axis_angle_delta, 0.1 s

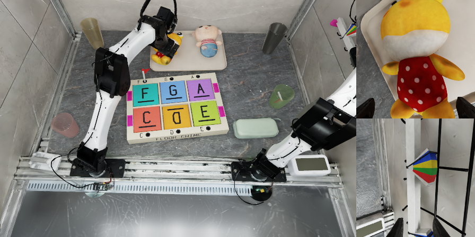R 239 -553 354, 25 -52 -82, -2 -85 53, 34. L 545 82 98, 47 -2 -88, -44 -88 -21, 91. Camera -197 -1 840, 45 1 -89, 2 -100 1

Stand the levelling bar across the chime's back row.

right position: 0.1 -0.3 -0.6; rotation: -0.81 -0.54 -0.24 0.3; gripper: 3.4
left gripper: 9.2
